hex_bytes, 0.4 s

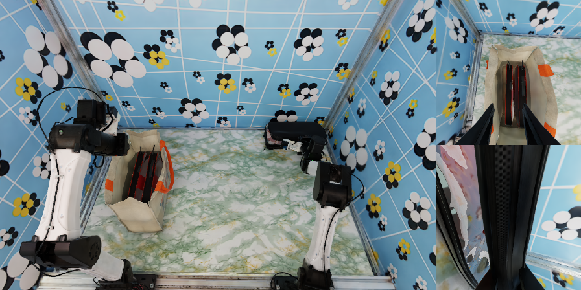R 413 844 734, 3 28 96, 0 -96 28, 17. L -327 577 461, -2 84 54, 100 0 3, 42. Camera 914, 0 78 63, 100 1 0

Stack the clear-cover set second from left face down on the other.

7F97FE7FD8047F8800FFF8008008008008008008CB
